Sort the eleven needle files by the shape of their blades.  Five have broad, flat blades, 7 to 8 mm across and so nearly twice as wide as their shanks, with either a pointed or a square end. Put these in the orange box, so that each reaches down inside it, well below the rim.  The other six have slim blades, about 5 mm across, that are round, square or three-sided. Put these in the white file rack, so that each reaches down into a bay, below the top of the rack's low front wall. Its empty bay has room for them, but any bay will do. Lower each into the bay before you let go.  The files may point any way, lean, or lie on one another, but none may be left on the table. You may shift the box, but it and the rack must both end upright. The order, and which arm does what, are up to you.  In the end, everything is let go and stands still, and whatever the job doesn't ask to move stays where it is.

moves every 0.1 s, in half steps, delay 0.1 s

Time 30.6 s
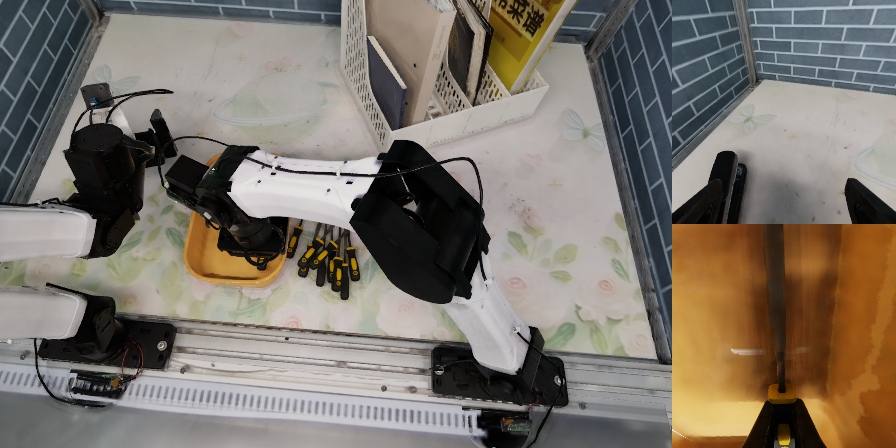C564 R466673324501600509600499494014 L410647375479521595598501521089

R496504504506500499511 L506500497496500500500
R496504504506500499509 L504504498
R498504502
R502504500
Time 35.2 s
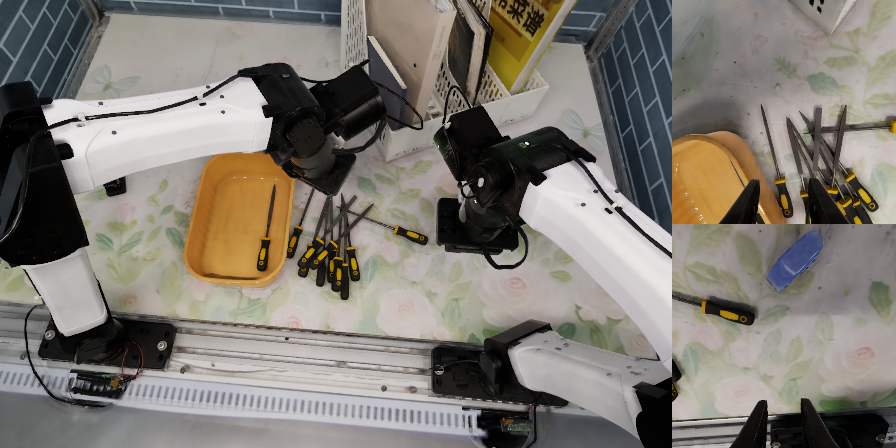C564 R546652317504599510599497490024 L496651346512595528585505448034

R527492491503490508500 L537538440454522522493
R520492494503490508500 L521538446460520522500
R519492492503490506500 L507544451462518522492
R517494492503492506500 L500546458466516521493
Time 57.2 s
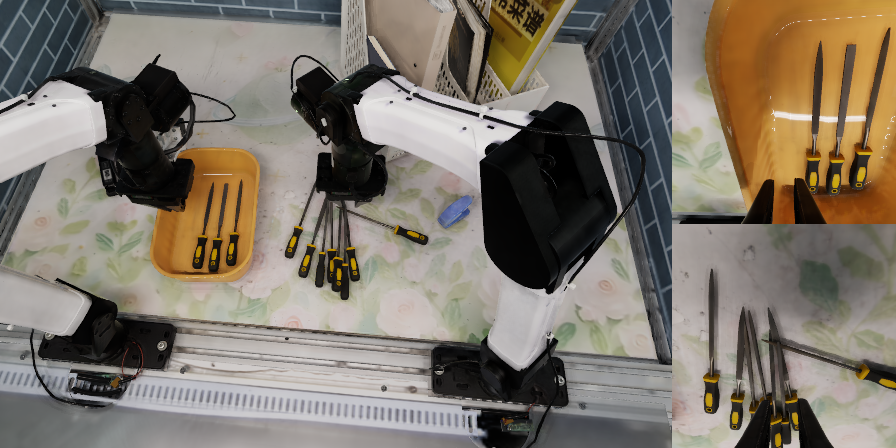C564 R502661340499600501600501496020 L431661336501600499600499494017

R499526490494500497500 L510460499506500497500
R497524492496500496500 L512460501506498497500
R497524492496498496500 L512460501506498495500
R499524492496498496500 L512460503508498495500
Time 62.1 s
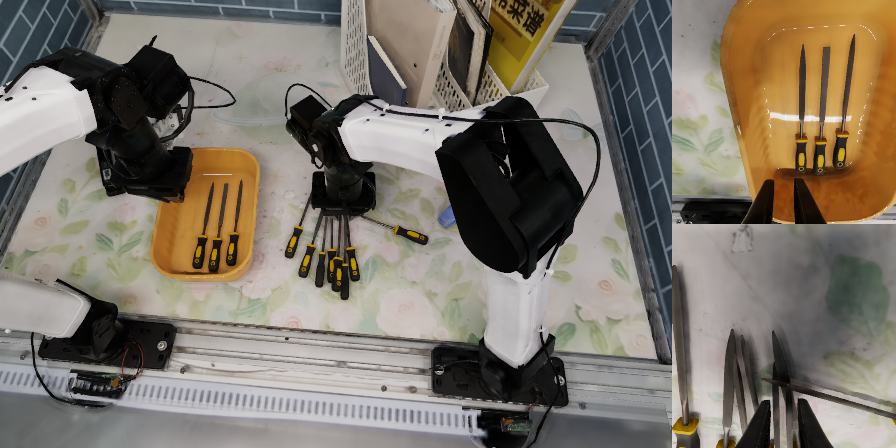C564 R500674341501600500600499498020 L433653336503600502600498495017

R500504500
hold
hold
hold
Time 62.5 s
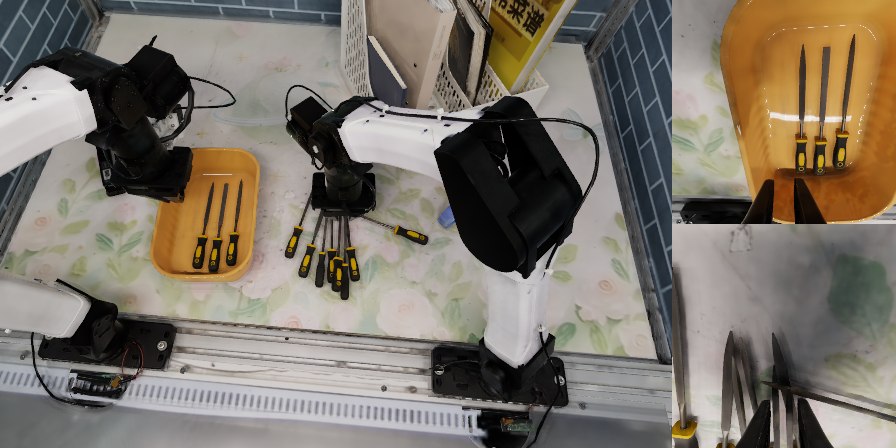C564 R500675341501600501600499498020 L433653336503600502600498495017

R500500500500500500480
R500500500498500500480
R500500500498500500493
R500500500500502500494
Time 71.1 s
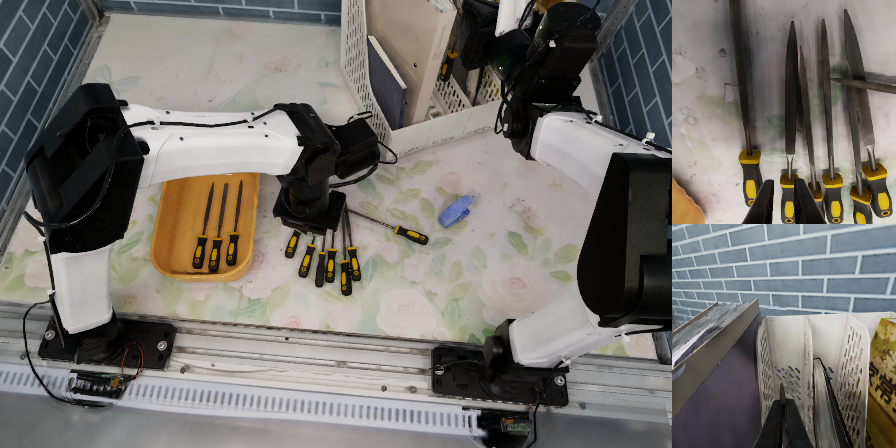C564 R546609397463504593593502537003 L487673330501600499597499475017

R499542490469508487497 L502506498
R499556494477504488497 L500506498
R500572496483502492497 L500506498
R498566498489500495497 L500504498
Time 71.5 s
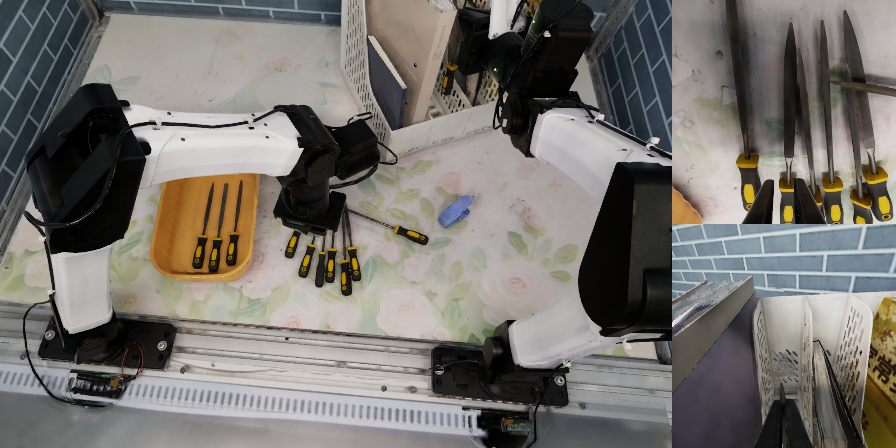C564 R546614396466515593594501534003 L487673330501600499597499475017

R496578498492500497497 L500504498
R496578504494500497497 L502504498
R496578504 L500504498
R494568505
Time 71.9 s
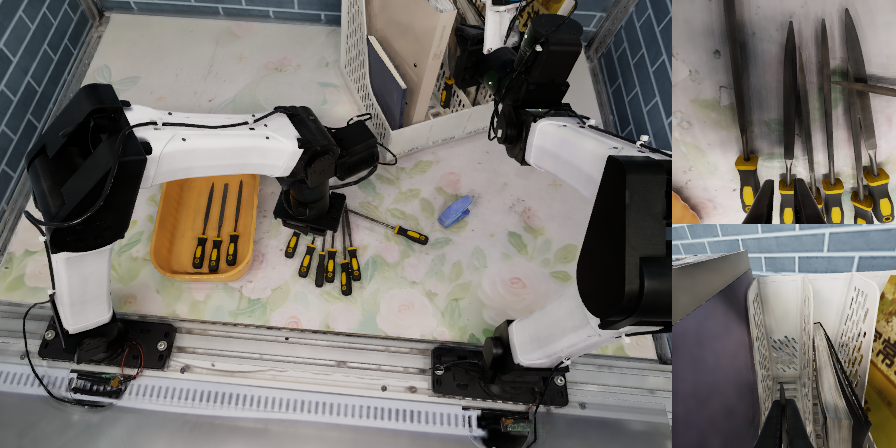C564 R546622396467518592594502534003 L487674330501600498597499476017

R494554503 L500502498
R494544503 L500502498
R494542501 L500504498
R494544501
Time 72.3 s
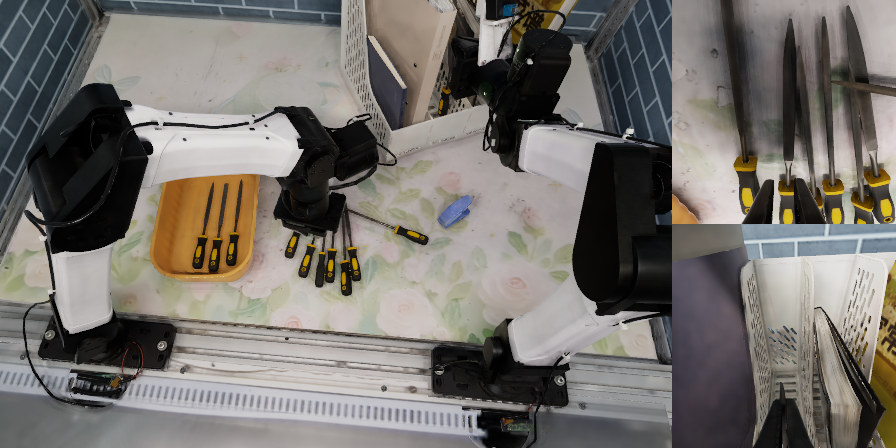C564 R546626396467518593594501534003 L487674330501600498597498475017

R494548501 L500504500
R494548501
R494546499
R494540499496500498514
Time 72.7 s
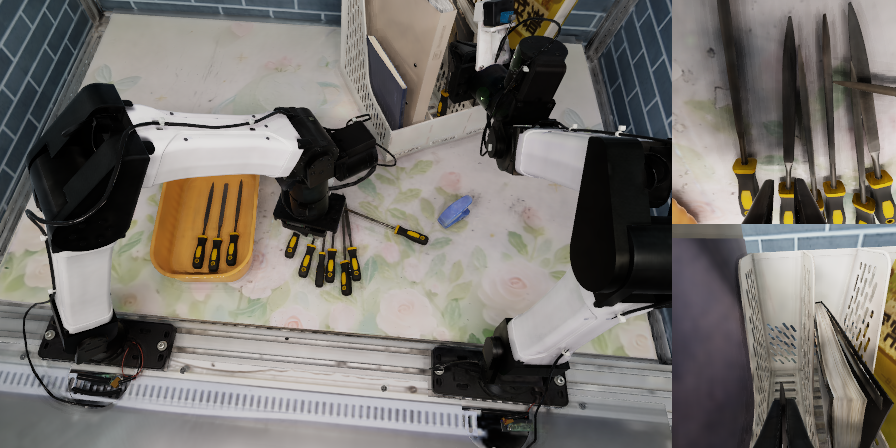C564 R546629397467517593594501534003 L487675330502600497597498475017

R494534499496498498514
R494530499496498498511
R494534497
R494534499
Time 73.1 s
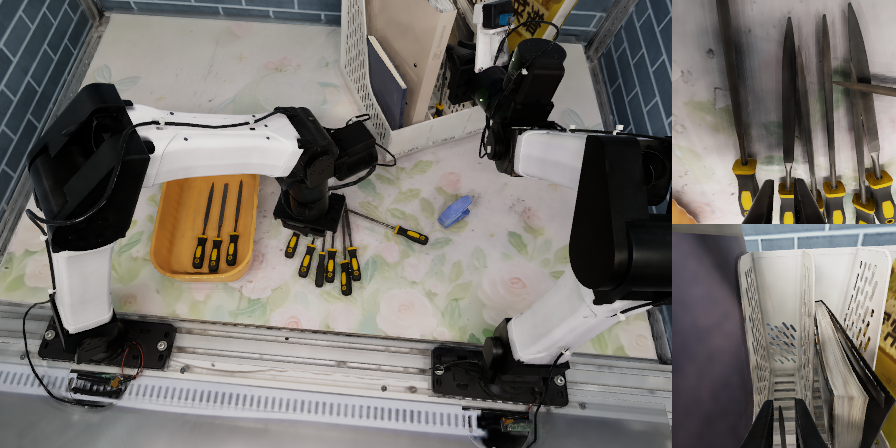C564 R546629397467517593594501533016 L487675330502600497597498475017

R494534499
R496532496
R496522496
R498508498
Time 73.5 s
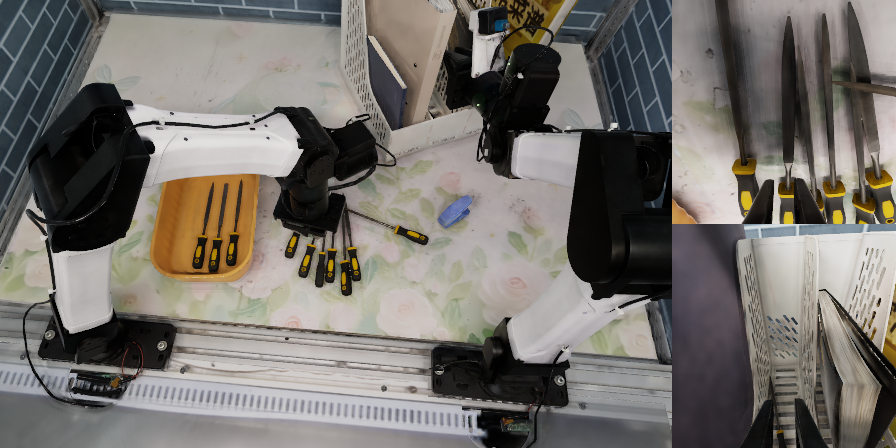C564 R546633396467520592594501534016 L487675330502600497597497475017

hold
hold
L500504500
L500506500
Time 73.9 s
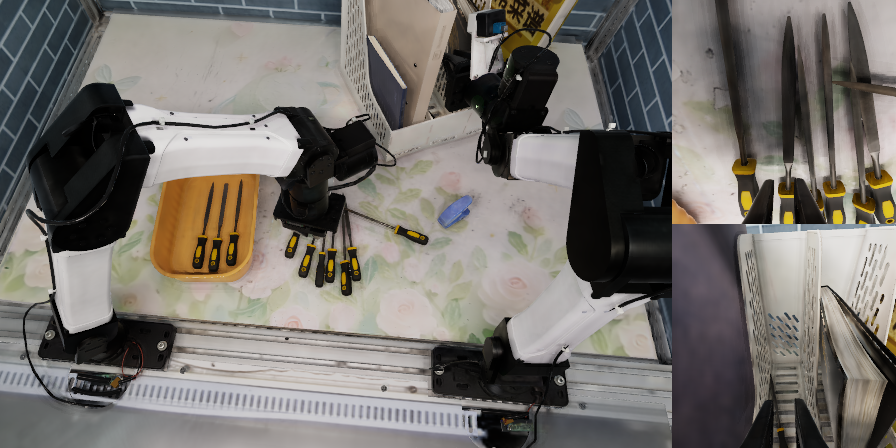C564 R545633396466519592594501534016 L487675330502600497597497475017

L500508500
L500510500
L500510500
L502512500
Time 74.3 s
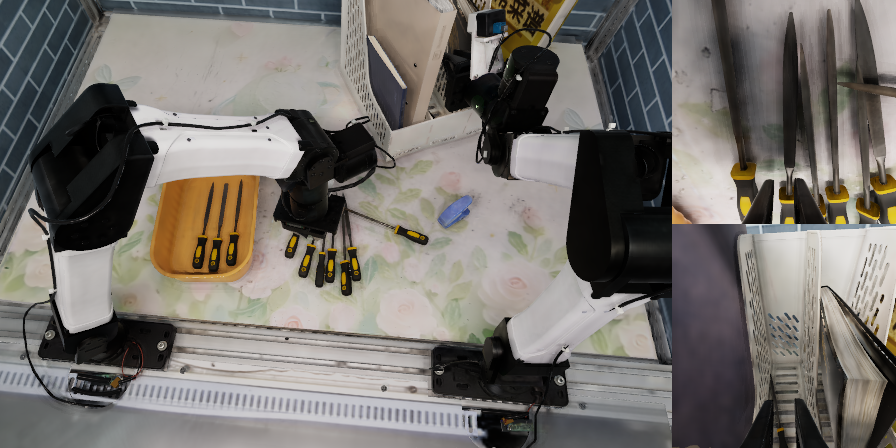C564 R545633396466519592594501534016 L486676330501600497597498475017

L502512500
L504510500
L502508500
L504506502
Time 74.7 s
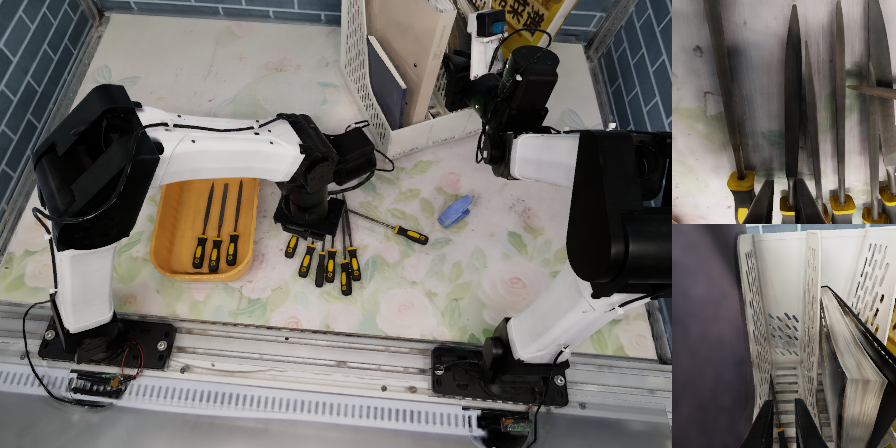C564 R545633396466519592594501534016 L486678330501600497597498475017

L502504500
hold
hold
hold
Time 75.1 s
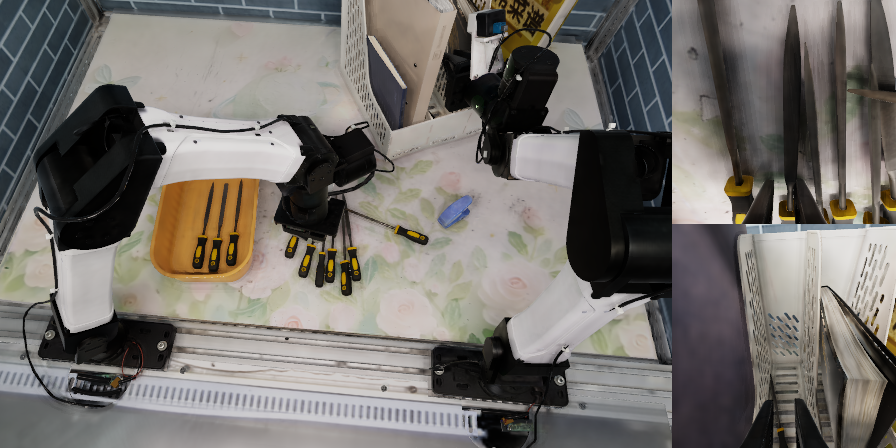C564 R545633396466519592594501534016 L486679330501600497597498475017

L502500500500500500483
L502500500500500500483
L502500500500500500495
hold
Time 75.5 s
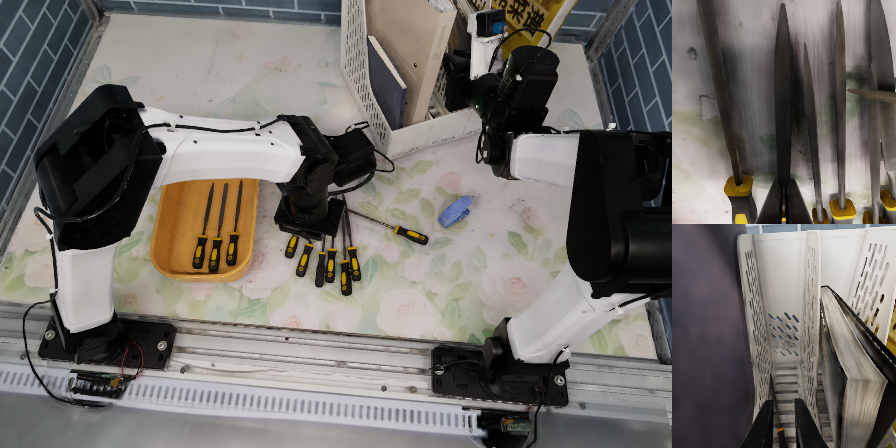C564 R545633396466519592594501534016 L487679330502600497597498475005

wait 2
R506498481 L502472502
R515494462 L502442502
R517494446493496493500 L496422504
R516478440491490487500 L493410507502496498496
R512476433484482477500 L464410505500490498496
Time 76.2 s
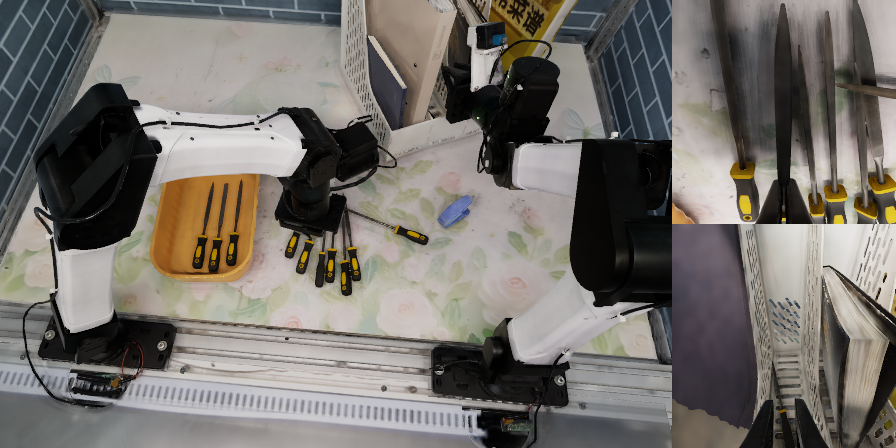C564 R547635391466524591594500535016 L487674330500600496597499475005

R505498421473476472500 L442408505500484498496
R492526414465472469500 L428412507500482498496
R486540411461470468500 L418424502498482498496
R480542412459470468500 L413438494498482500496
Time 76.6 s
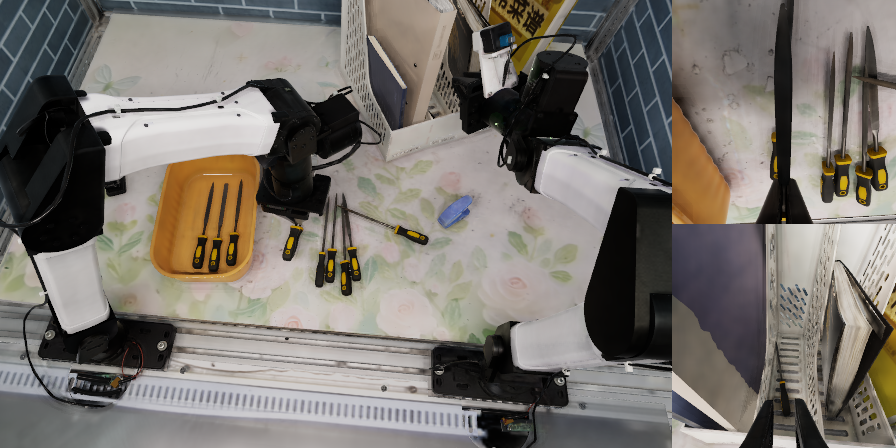C564 R547635380462540583589492545016 L478663333502600496598498483005

R476540412461470466500 L413444492498482500496
R470538412461470466500 L429452493502488500496
R464538413461472466500 L445458493504492498496
R460538417461474466500 L455466494506494499496
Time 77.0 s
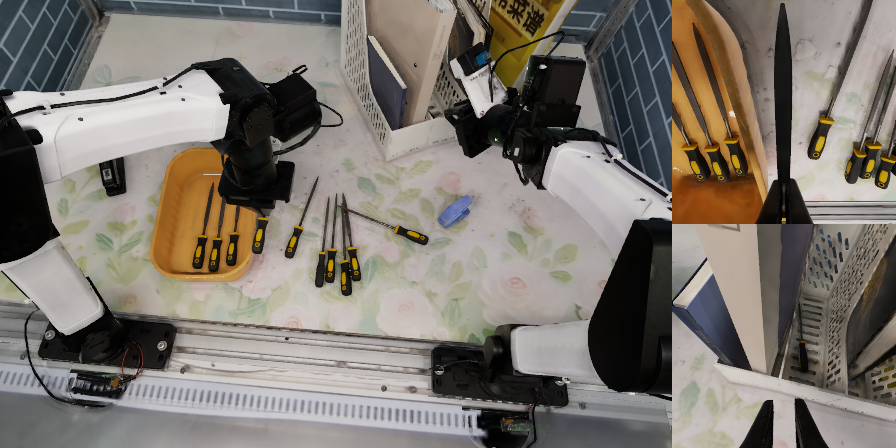C564 R543642369459561568580488559016 L467658333502600496600498491005

R462534421463476465500 L457472496508494499496
R463530425462478463500 L454474500510496499496
R463528429462480463500 L452474503512496499496
R461532431460480464500 L454476506514496499496
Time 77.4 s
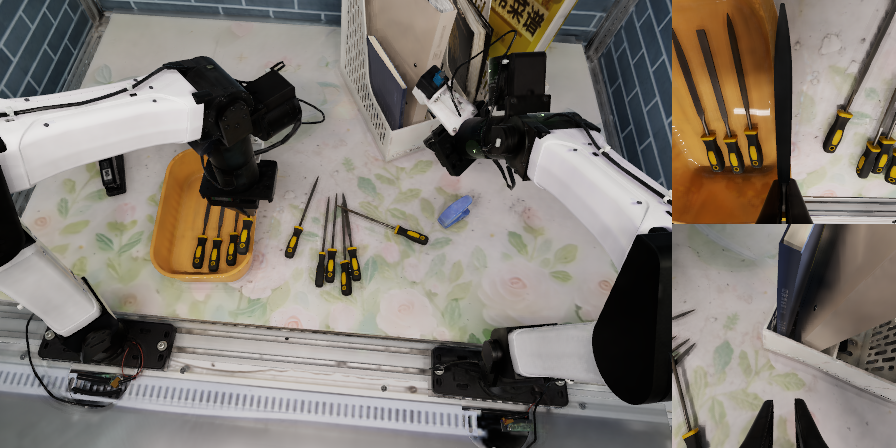C564 R534646360463577551569486571016 L461657332501600497600499495005

R463540431458482462500 L457480508516498498496
R465542427456482460500 L459482510516498498496
R467538423456484460500 L459484512516498496496
R471532422458484462500 L461484514518498496496
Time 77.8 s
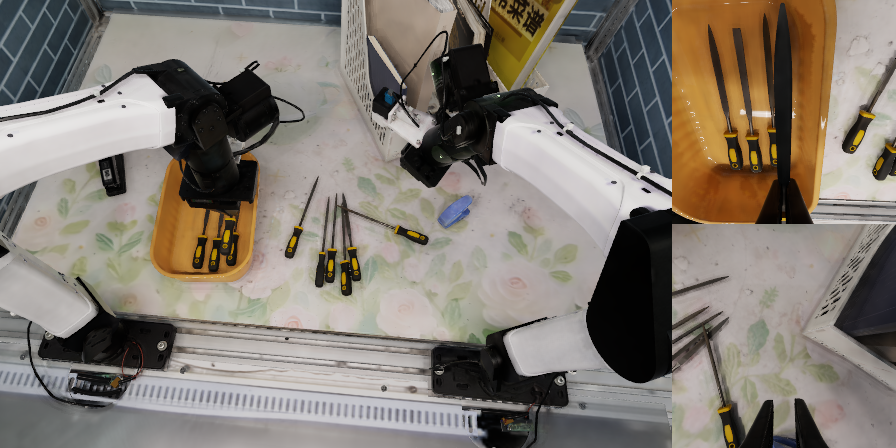C564 R524652352473591532556488582016 L454656332501600501600499497005

R475532422458486462500 L461486514518500496496
R483532423458488462500 L463486514518500498496
R489530431460490464500 L465488513516500498496
R501522444469494471500 L473488513514500499496
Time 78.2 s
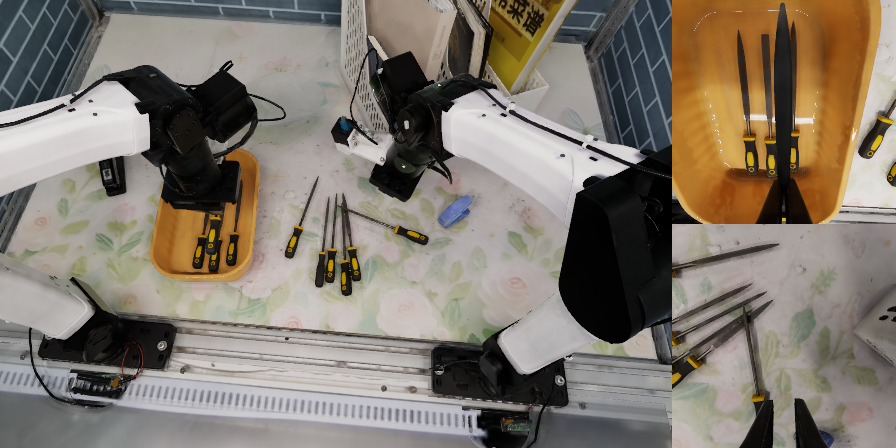C564 R517657343487598513545494589016 L448657332501600505600499499005

R510520453471494475500 L473488513514498497496
R512518461476496478500 L473486513514498497496
R511512469480496482500 L477486510514498497496
R513512473485498487500 L483484510514500499496
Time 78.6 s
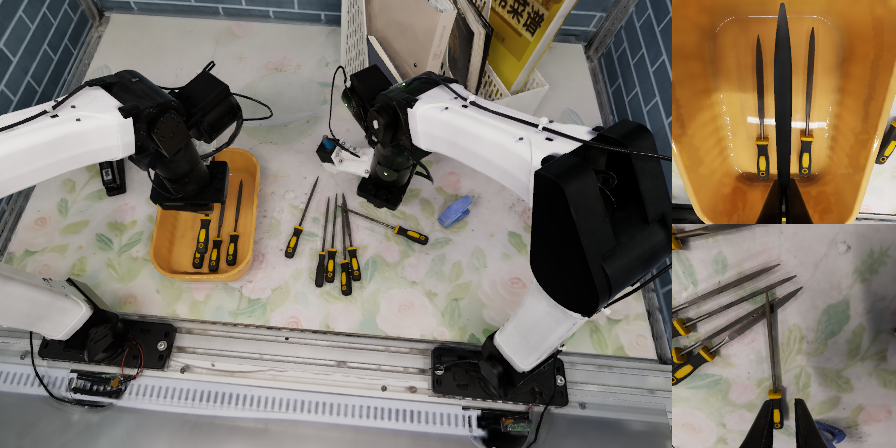C564 R516662340496600504541498591016 L445657333502600507600498501005

R514510477487500491500 L487486509512500499496
R514512481489502493500 L487486509510500499496
R514516481489502495500 L485486509510500499496
R514520481491502495500 L485486509512500499496
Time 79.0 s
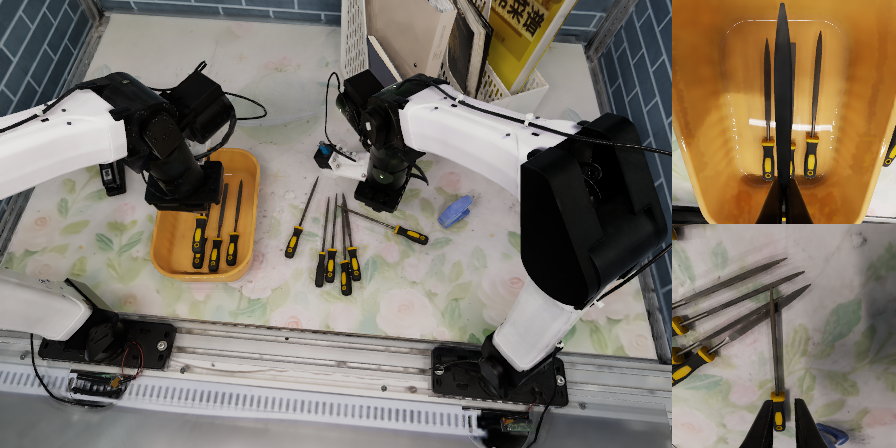C564 R516663339498600502540499592016 L443657333501600509600498501005

R514522479491502495500 L485486507512500499496
R514518481491502495500 L487486507510500497496
R512512483491502495500 L491486509510500497496
R512508481491502495500 L495486509510500497496
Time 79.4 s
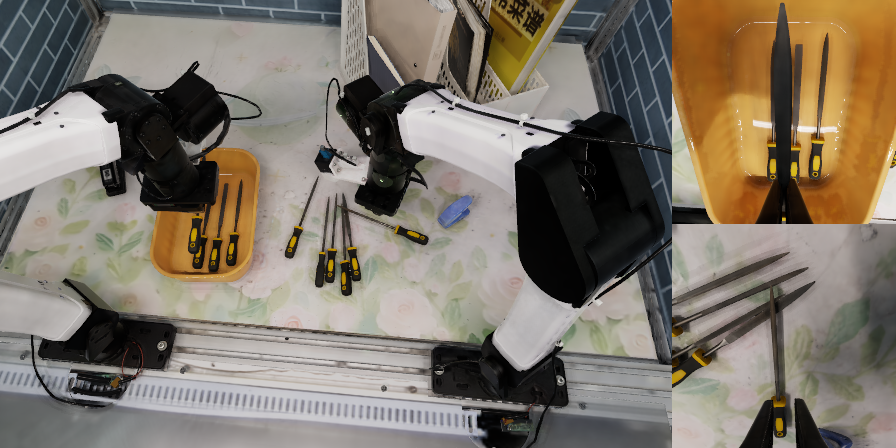C564 R516665339498600502540499592016 L442657334502600510600498501005

R514506481491502495500 L497486506508500499496
R514506479491502495500 L497486506508500499496
R514506479489502495500 L497486506508500499496
R512504481491502495500 L499488506508500499496
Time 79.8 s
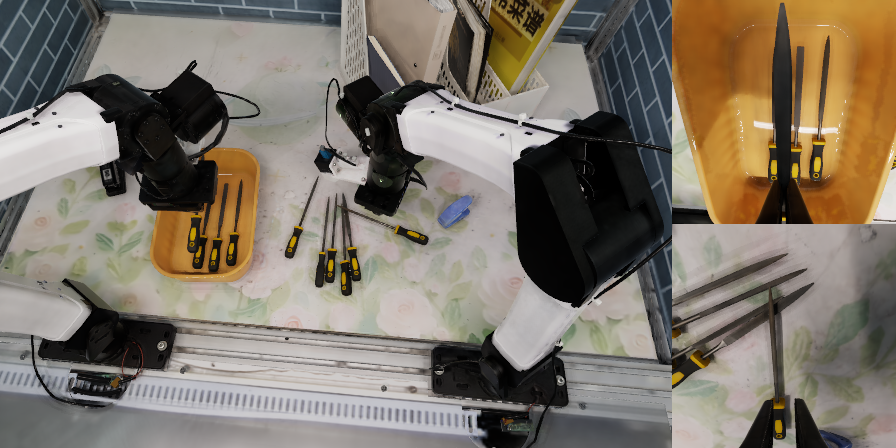C564 R516666339499600502540499591016 L441656334502599511600498501005

R509502485494502497500 L498490504
R507502489494500499500 L498496502
R505502491
R504500496
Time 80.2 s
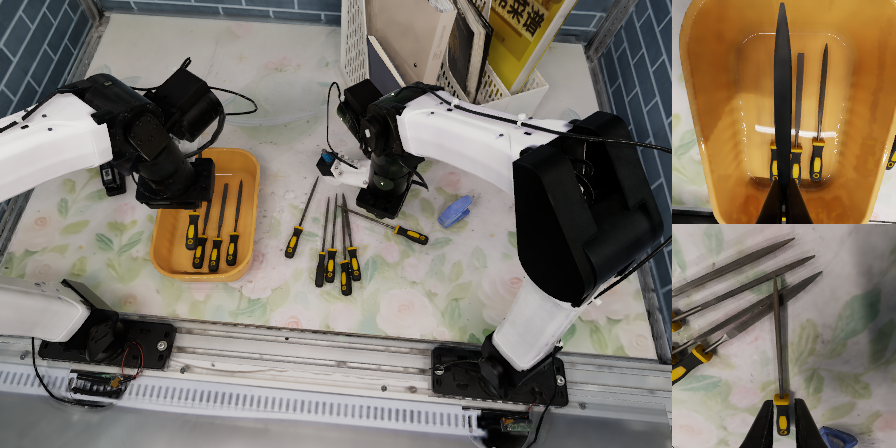C564 R517666337500600500541500591016 L441655334502599514600498501005

hold
hold
hold
hold
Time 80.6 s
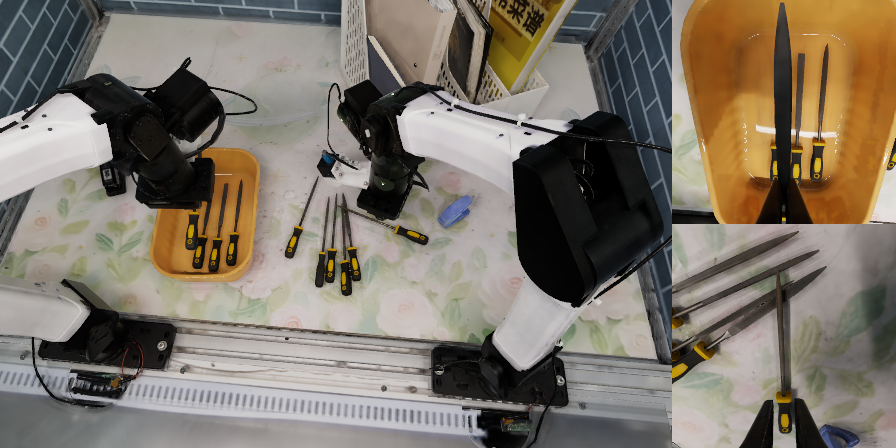C564 R517666337500600499541501591016 L441655334502599514600498501005

R500508500 L502512500
R502518500 L502522500
R502528502 L502532500
R499532508 L502534502
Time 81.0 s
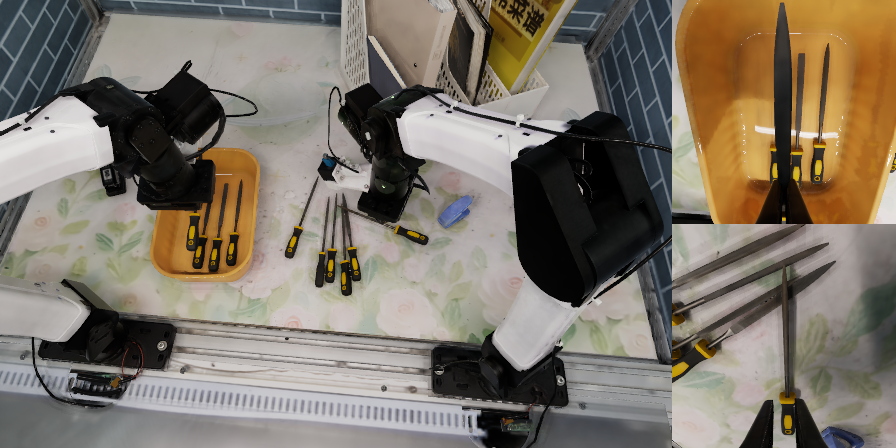C564 R518668335501600497540503591016 L441658334502599514600498501005

R495528513 L502538504
R493524515506502503500 L502544504
R493518515506502503500 L502548504
R493516515506502503500 L504548504
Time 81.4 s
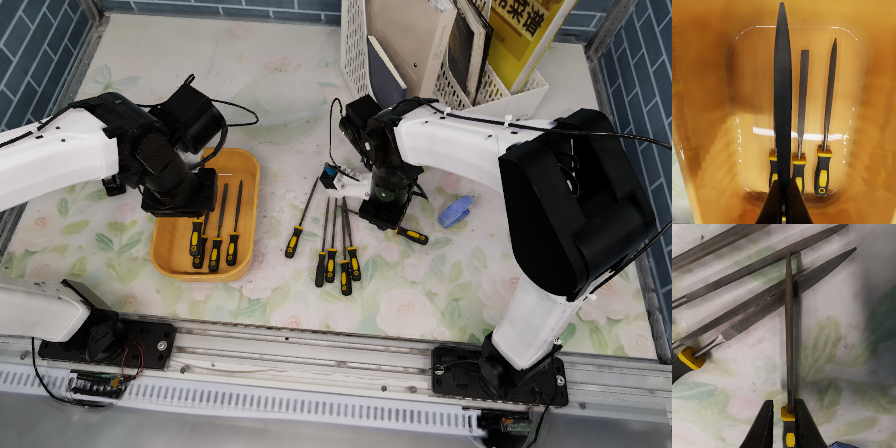C564 R518672335501600496540503591016 L441663334502599514600498501005

R493512515506502503500 L505536506
R495512515506502503500 L505530506
R495510513 L504526504
R495508513 L502526502
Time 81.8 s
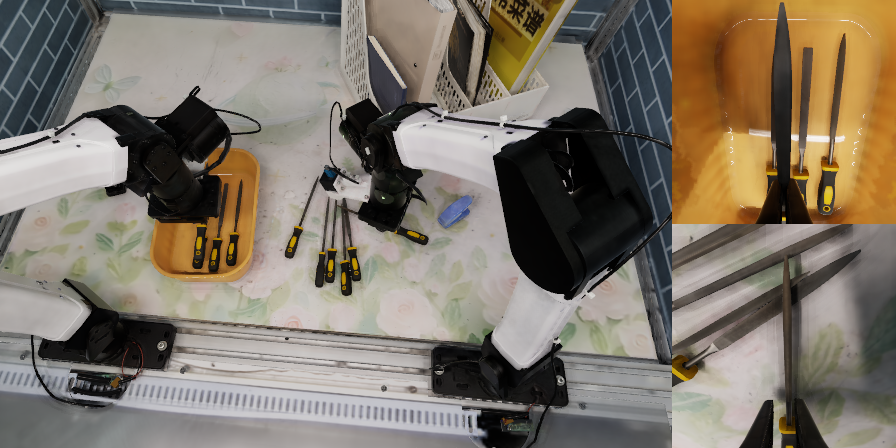C564 R518674335500600497540502591016 L441667335503599515600497501005

R495508511 L500526500
R495508511 L500526500
R497508510 L500528500
R497508510 L500522498496500500514
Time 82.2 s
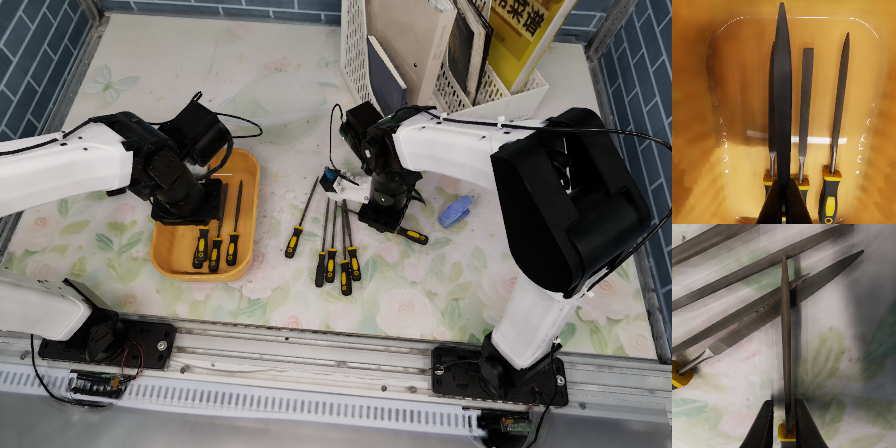C564 R518675336500600498540502591016 L441670335503599515600497501005

R495506511 L500516498496500500513
R497504510 L500510498498500500510
R497502510 L500510498
R497502508 L500510496
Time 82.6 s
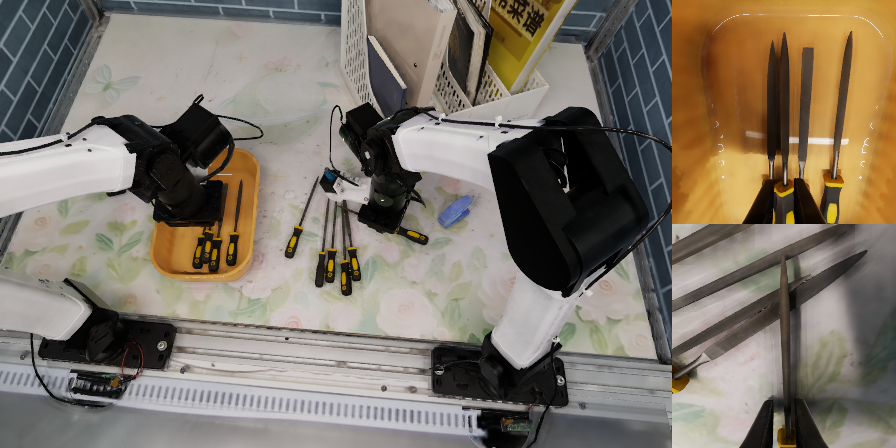C564 R518676336500600498540502591016 L441671335503599515600497501016

R497502508 L500508496
R497502508 L500508496
R499500506 L500504496
hold
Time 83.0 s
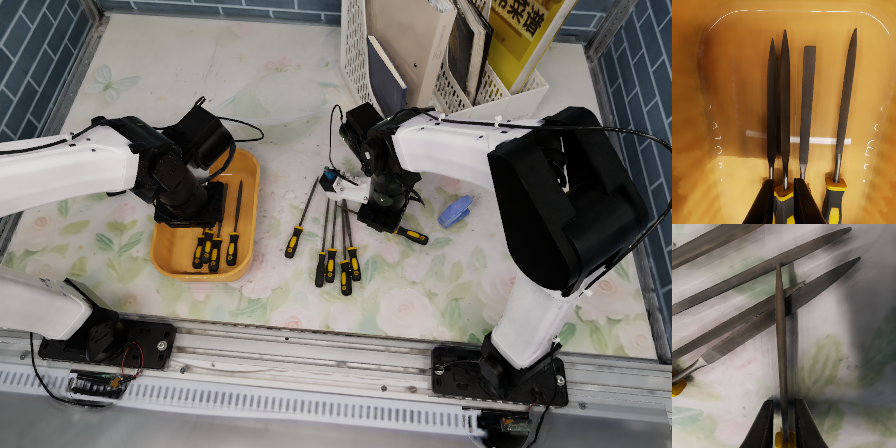C564 R518676337499600499541501591016 L441672335502599514600498501016

hold
hold
hold
R500500500500500500483
R500500500500500500483
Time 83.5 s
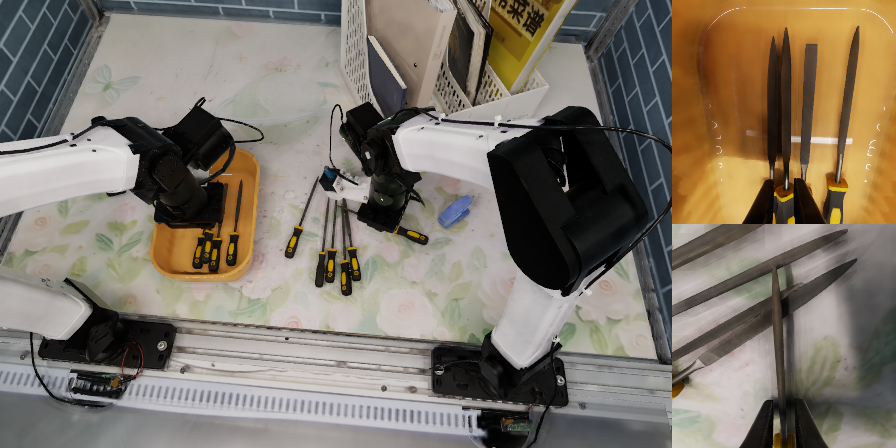C564 R518676337499600499541501591004 L441672335502599514600498501016

R500500500500500500495
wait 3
R500470500 L500478500
R500440500 L500456500
R500424502504502502497 L515436507498498498500
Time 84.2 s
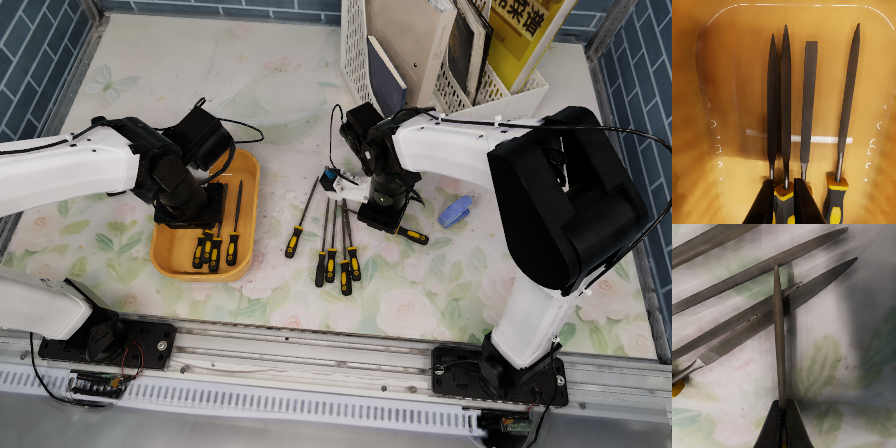C564 R518675336500600498541502591003 L440672333501599512600499501016

R501416506509504507497 L534420517499498494500
R519416512518512516497 L554424521497496492500
R532420521524520524497 L564440514493494495500
R545426530531526529497 L569458511490492497500
